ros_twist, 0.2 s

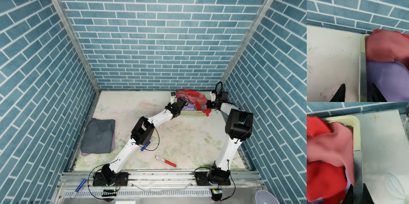R 540 -412 73, 68 8 -73, 0 -99 -11, 12. L 523 -117 99, 85 -8 -52, 3 -98 20, 41. Camera -125 69 895, 64 -2 -77, -1 -100 2

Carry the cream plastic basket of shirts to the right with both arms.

right_twist: {linear: {x: 0.018, y: -0.031, z: 0.039}, angular: {x: 0.00, y: -0.01, z: -0.01}}
right_gripper: {position: 0.000}
left_twist: {linear: {x: -0.130, y: 0.136, z: 0.118}, angular: {x: 0.33, y: 0.41, z: -0.65}}
left_gripper: {position: 0.056}
